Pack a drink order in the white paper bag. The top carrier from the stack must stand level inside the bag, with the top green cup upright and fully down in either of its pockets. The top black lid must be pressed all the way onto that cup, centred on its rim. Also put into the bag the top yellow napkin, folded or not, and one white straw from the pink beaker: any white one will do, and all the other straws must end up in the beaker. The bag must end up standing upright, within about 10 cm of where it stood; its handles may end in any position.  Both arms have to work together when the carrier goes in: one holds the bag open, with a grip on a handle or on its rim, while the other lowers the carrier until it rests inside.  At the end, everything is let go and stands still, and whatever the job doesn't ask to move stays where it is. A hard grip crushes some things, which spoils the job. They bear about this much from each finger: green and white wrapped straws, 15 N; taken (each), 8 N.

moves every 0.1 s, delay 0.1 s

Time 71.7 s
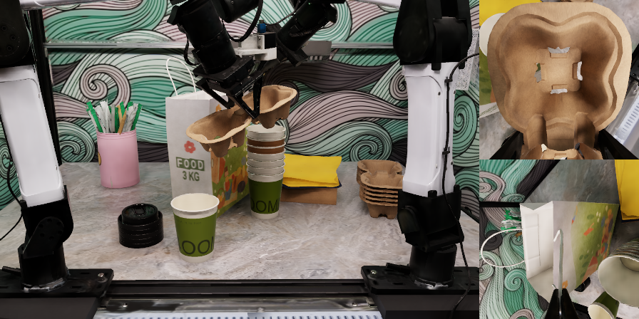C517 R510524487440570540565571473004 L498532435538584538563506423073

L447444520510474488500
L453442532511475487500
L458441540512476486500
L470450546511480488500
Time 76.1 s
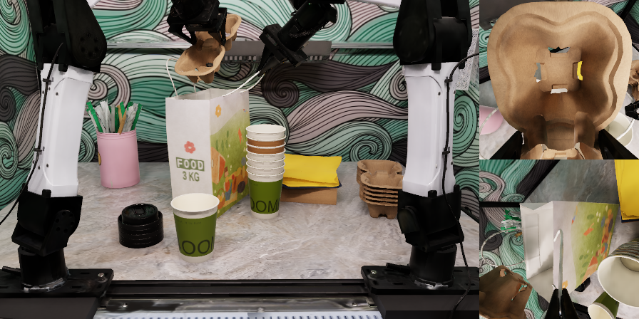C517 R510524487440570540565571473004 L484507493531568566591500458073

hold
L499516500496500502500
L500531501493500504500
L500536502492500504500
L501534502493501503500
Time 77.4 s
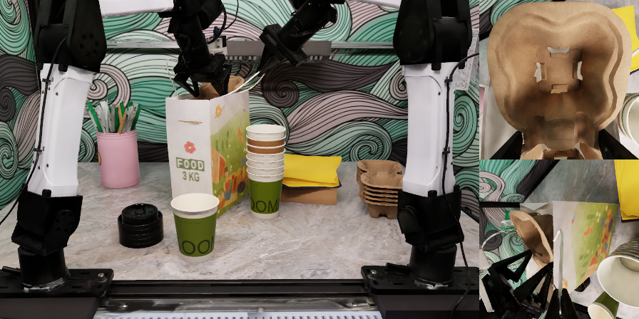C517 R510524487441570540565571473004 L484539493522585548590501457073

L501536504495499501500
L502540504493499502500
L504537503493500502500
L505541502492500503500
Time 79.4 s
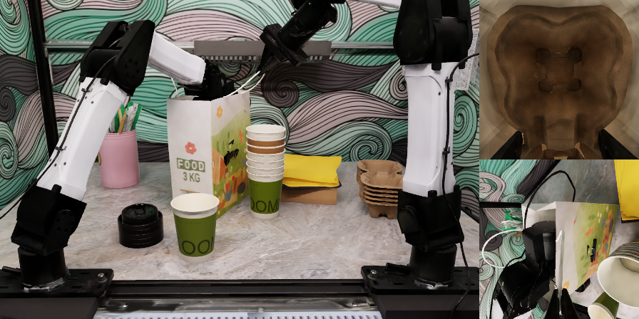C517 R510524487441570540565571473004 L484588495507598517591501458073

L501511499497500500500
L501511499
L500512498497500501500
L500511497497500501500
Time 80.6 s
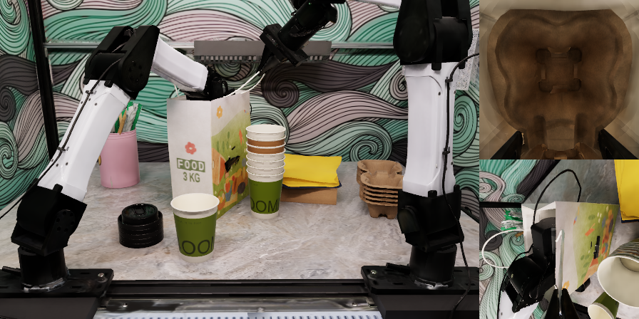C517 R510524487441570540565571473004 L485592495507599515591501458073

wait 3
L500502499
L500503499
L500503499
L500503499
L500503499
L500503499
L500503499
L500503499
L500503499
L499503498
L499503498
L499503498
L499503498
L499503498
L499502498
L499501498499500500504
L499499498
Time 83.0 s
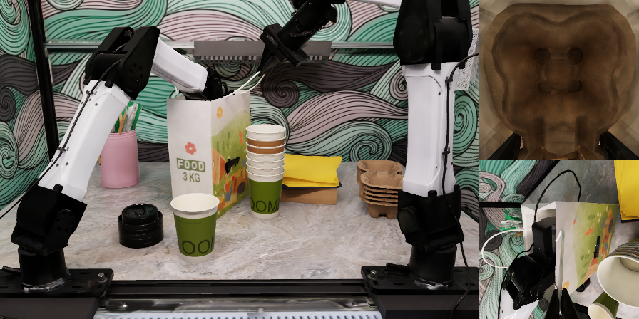C517 R510524487441570540565571473004 L485593495507599514591500458076

L500472501501500500495
L500463502501500500495
L502465506503500499495
L502472507504500499495
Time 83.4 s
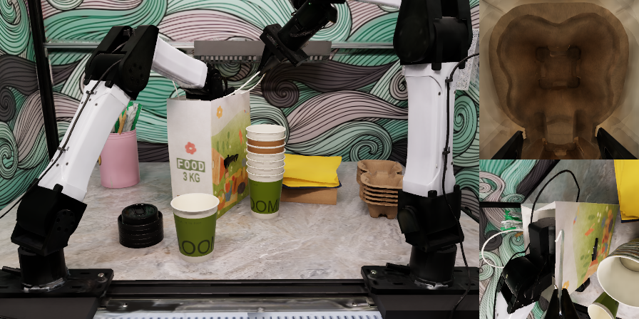C517 R510524487441570540565571473004 L484589494506599511591499458072

L500481505504500500495
L500483506504500500495
L501483508505500499495
L502482509505500499495
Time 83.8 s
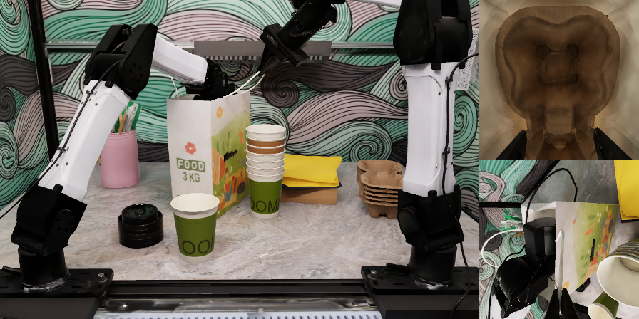C517 R510524487441570540565571473004 L484588493506599510591499458065

L502484508505500499495
L502486507505500499500
L500491504503500500500
L499492503
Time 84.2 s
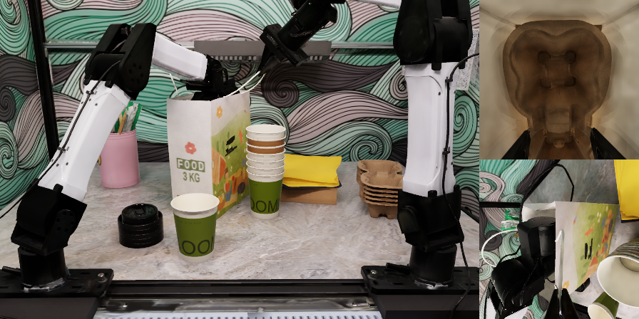C517 R510524487441570540565571473004 L485585494507599512591499458059

L499493502
L499494502
L500494501
L500495501
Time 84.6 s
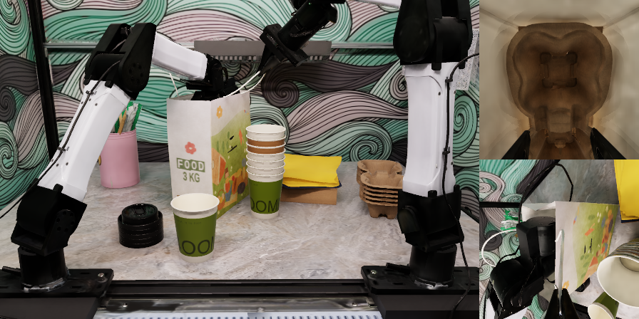C517 R510524487441570540565571473004 L485585495506599513591500458059

L500496500
L500498500
hold
hold
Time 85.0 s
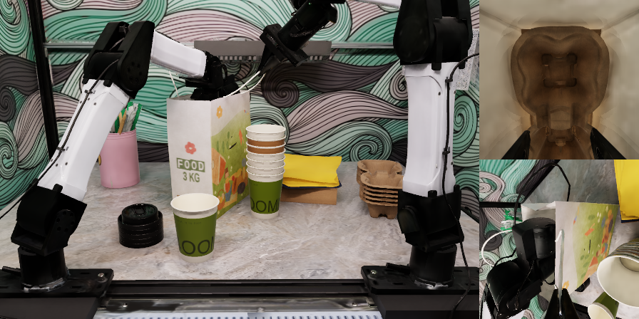C517 R510524487441570540565571473004 L485583495506599514591500458059

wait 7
L499486498502500499500
L499471496504500498500
L499468496505500497500
L499461496507500496500
L499460496508500496500
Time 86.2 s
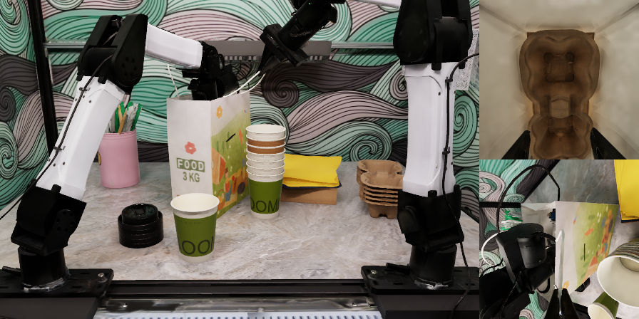C517 R510524487441570540565571473004 L484574494509598519591499458059

L499464495508500497500
L498463494508500497500
L499462494508500497500
L498460494509500496500
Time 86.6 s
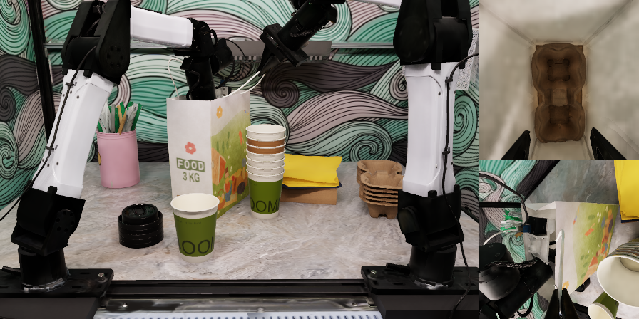C517 R510524487441570540565571473004 L484561493514595528591499458059

L499472496506499498500
L500470497507499497500
L500467497508499497500
L500458497510500495500
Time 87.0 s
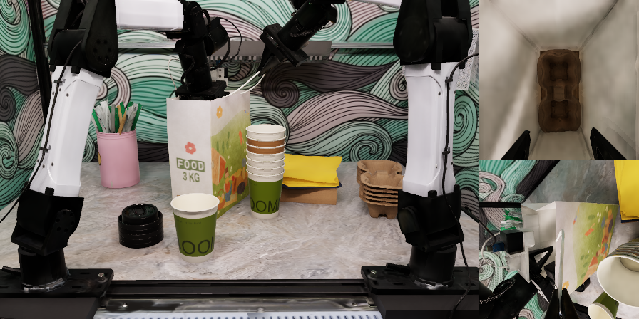C517 R510524487441570540565571473004 L483553491516593533591500458059

L501461499510500495500
L501457499511499494500
L501457498512499495500
L500455496512499494500
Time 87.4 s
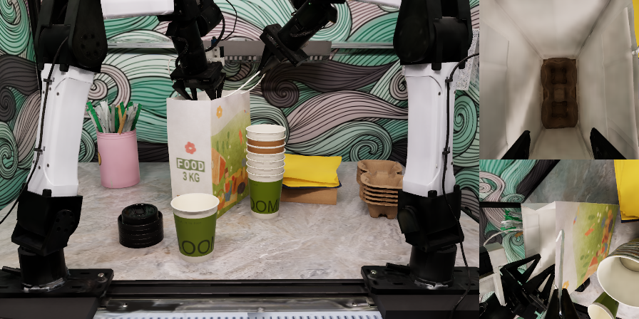C517 R510524487441570540565571473004 L482540489520588543591500458059

L501463498510500495500
L499460496511499495500
L498459494511499495500
L497456491512499494500
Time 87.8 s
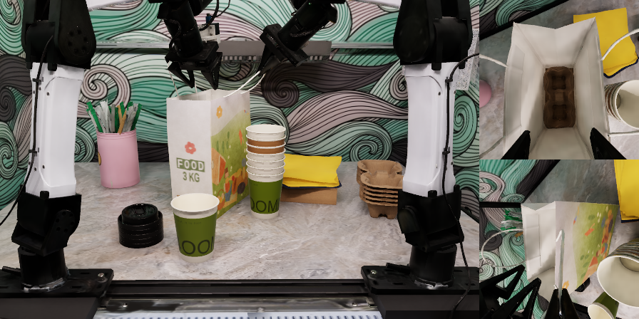C517 R510524487441570540565571473004 L481530487523583550591500458059

L499463494510500495500
R500499500500500500519 L494470486508499496500
R500500500500500500519 L491479478505499497500
R500500500500500500511 L487485469503499498500
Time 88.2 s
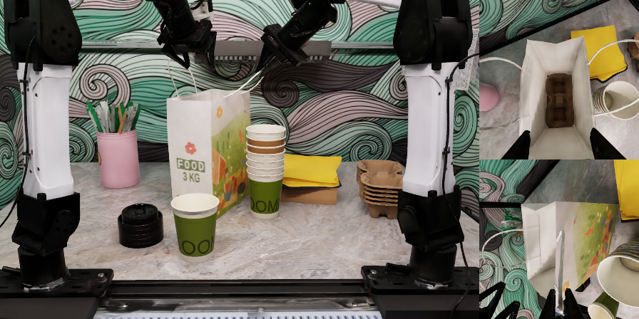C517 R510524487441570540565571473017 L479519482527578557591500458059

L484493464500499499500
L483501464498499501500
L483510464496499502500
L490512476496499502500
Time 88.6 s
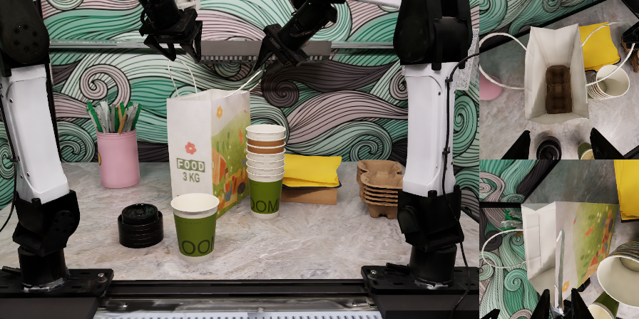C517 R510524487441570540565571473022 L472516467528577558590500457059

R505494497 L488516478495500503528
R509490494 L486518479495500503528
R512485490 L482524473493501504515
R511487490 L488516480495501503500
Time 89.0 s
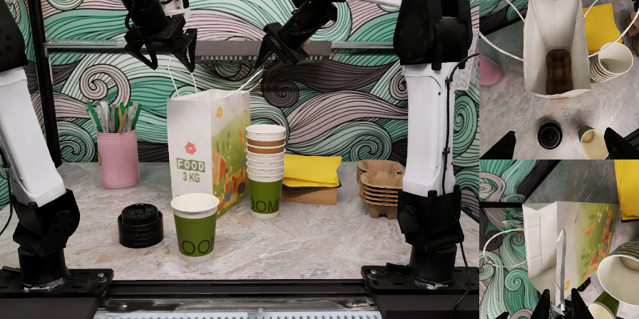C517 R511523487441570540565571473022 L467520460525580554590501457086

R513485488 L488520484494503503500
R514483485 L487528488492505504500
R517479483 L484539485489507506500
R514482484 L489528490492507504500
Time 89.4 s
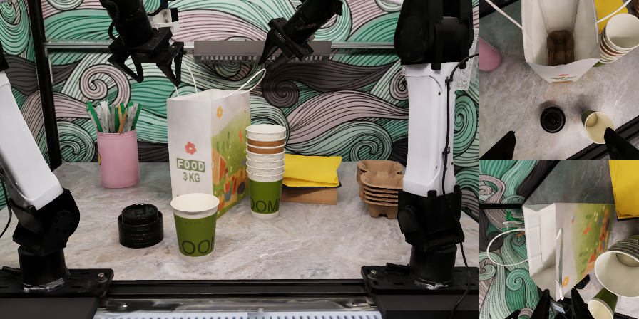C517 R514521486441570540565571471022 L461527453522585548590502456086

R510485486 L492528492492508504500
R506490488 L492531493492509504500
R504493490 L489540492489510506500
R504493491 L494530495492509504500
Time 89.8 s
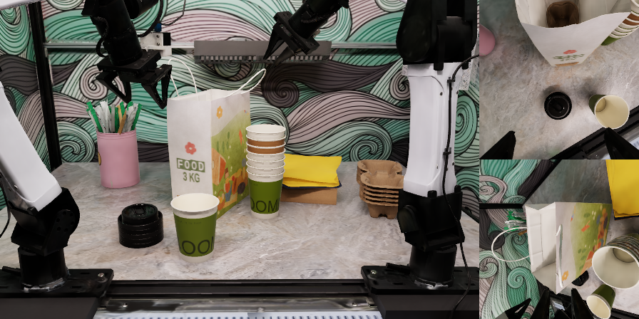C517 R516518485441570540565571471022 L455536449518590539587503452086

R504493492 L497530497492510503500
R503493493 L498534497492510503500
R503494495 L495543496490510504500
R501497497 L499532499493509503500
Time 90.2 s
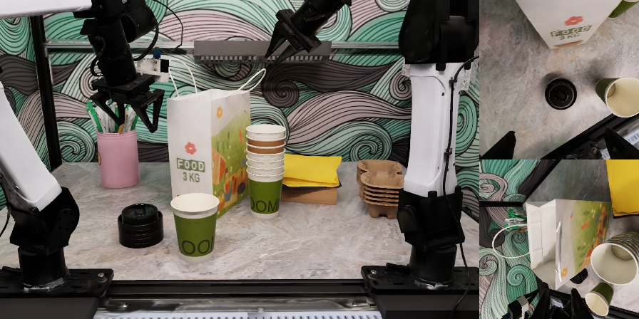C517 R516517483441570540565571473022 L451547446514595528584504445086

L502531502494509502500
L503535504493509503500
L502544503491509504500
L503537504492507503500
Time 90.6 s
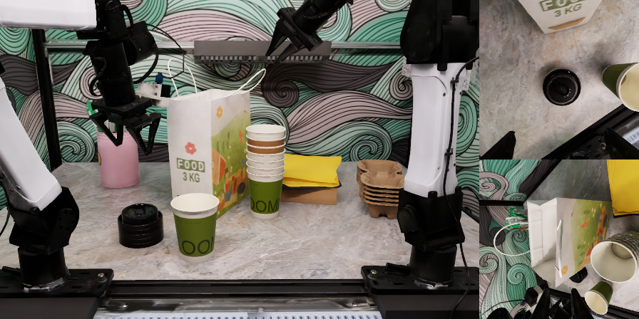C517 R517516482440570540565571473022 L449560444509598517579503438086

L504531505494506502500
L504525506495506501500
L503526504495505501500
L502525503494504501500
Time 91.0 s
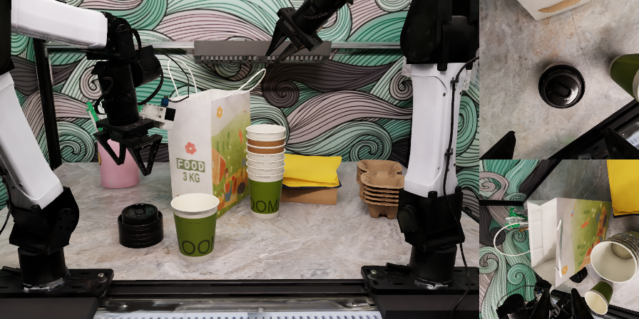C517 R517516482440570540565571473022 L449567445507599511575503434086

L503521502495504501500
L503518503496503501500
L503517502496503501500
L502516501496503501500
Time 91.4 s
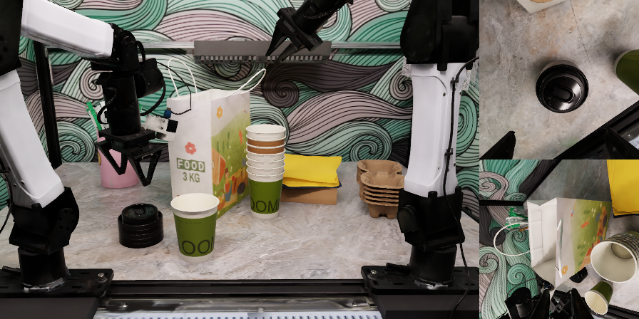C517 R517516482440570540565571473022 L449571445505599509574502433086

L502516501496503501500
L501517500495503501500
L502514500496502501500
L501511500496501500500
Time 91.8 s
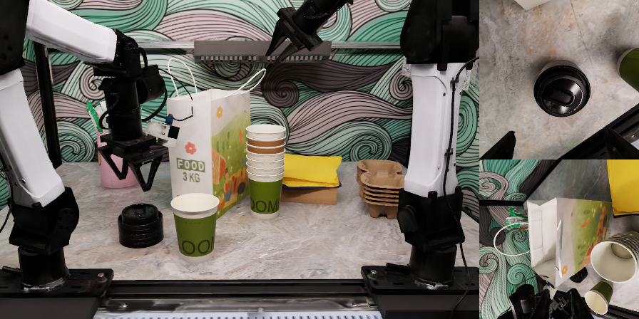C517 R517516482440570540565571473022 L449574445504600507572501431086

L501508500
L501508500
L502508500
L502508500
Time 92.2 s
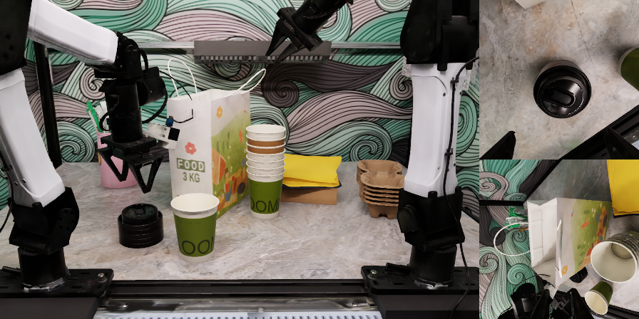C517 R517516482440570540565571473022 L448575445504600506572501431086

L501507499
L501504499
L502501499
hold
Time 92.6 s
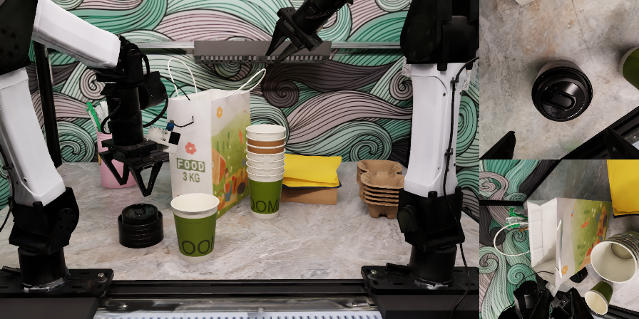C517 R517516482440570540565571473022 L449576445504600504572500431086

hold
hold
hold
L502510501
L503518501
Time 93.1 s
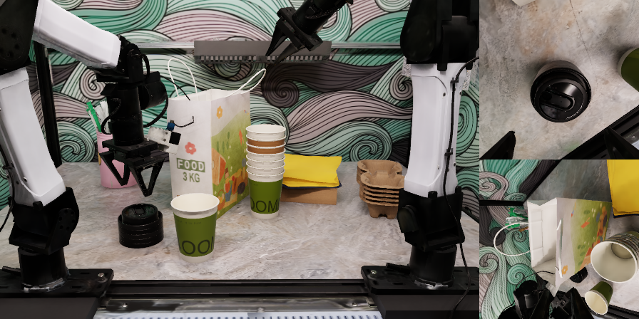C517 R517516482440570540565571473022 L449577445505600504572499431086

L503523501
L504520503
L505515505
L505509505
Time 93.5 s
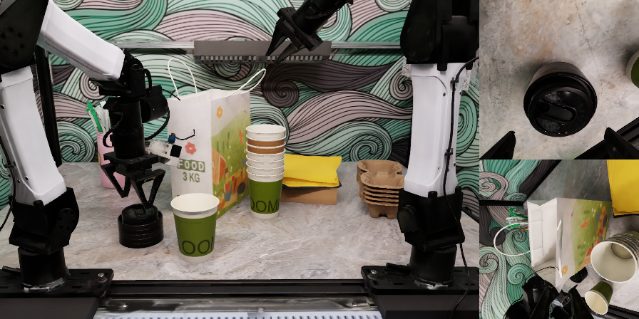C517 R517516482440570540565571473022 L449584445504600502572499430086

L504508504
L503507503
L502509502
L502509501
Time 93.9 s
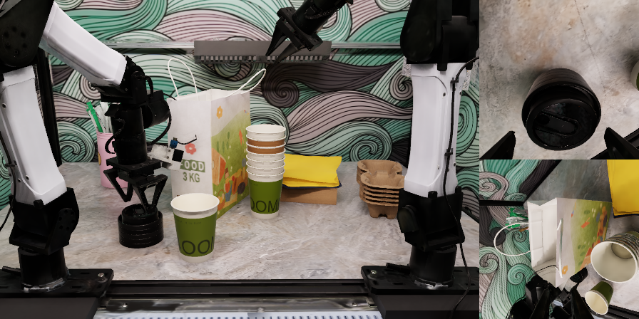C517 R517516482440570540565571473022 L450586446505600504571499430086

L502510501
L502507501
L501504501
L501501501
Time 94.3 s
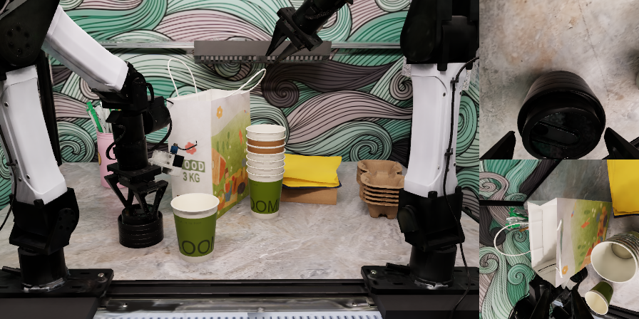C517 R517516482440570540565571473022 L450589446505600503571499430086

hold
hold
hold
hold
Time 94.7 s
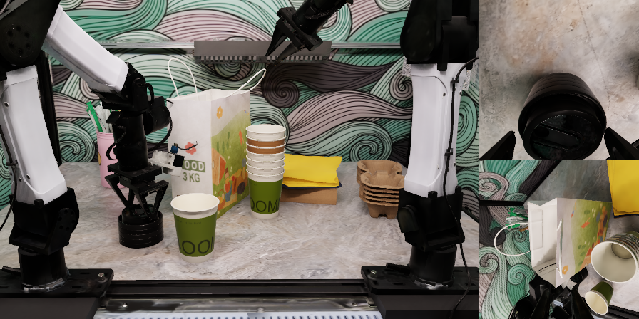C517 R517516482440570540565571473022 L450589446505600504572499430086

hold
hold
hold
L500500501501500501495
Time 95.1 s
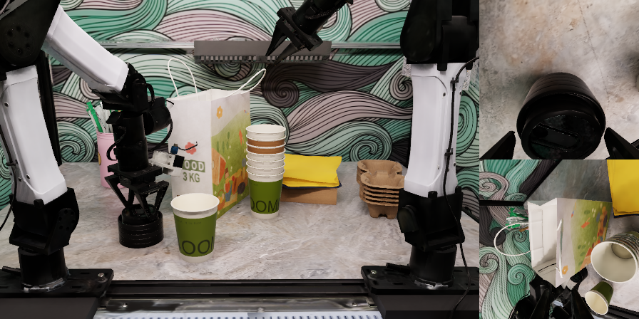C517 R517516482440570540565571473022 L450589446505600504572499431086

L500500500501501501495
L500500500501501501495
L499500501501500500495
L499499502501500500495
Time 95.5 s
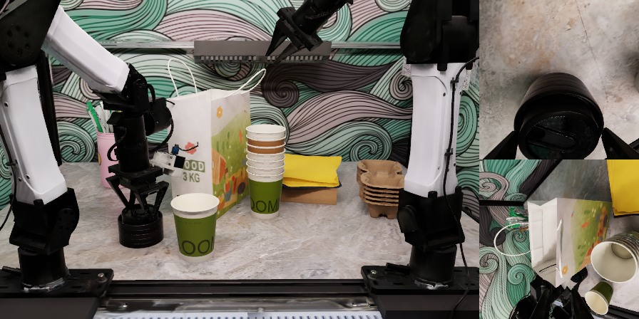C517 R517516482440570540565571473022 L451590445505600504572499430079

L499499501500500500495
L499499501500500500495
L500499501500500500495
L500499502501500500495
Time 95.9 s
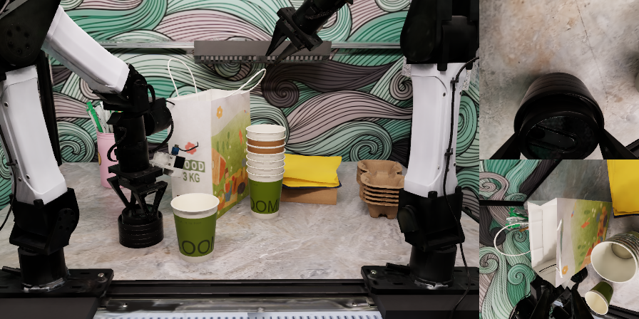C517 R517516482440570540565571473022 L451590445505600504572499430072

hold
hold
hold
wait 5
R515501500496507498540 L500489500
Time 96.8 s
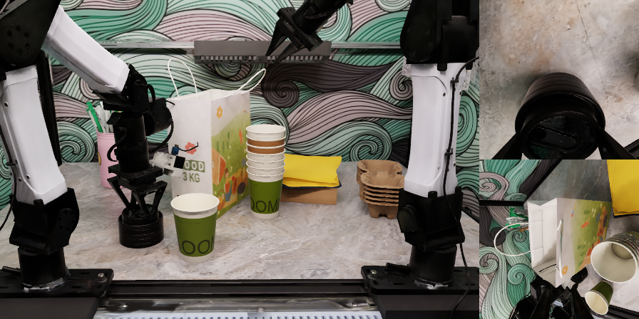C517 R517516482440570540565571473022 L451590445505600504572499430071

R530501500492513497540 L500480500
R536506501488517496540 L500466499
R535514501485519494519 L498457496
R525519499486516494510 L497462492
